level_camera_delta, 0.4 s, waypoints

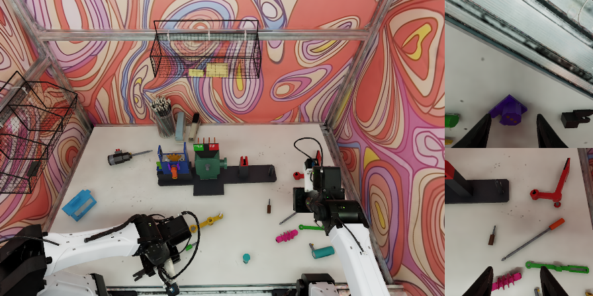R 250 696 388, 0 79 61, 100 0 0, 50. L -184 847 232, 0 100 0, -88 0 -47, 50. Camera 880, 0 77 64, 100 0 0

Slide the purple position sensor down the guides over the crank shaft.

R500500500500500500501 L502513502501499500487
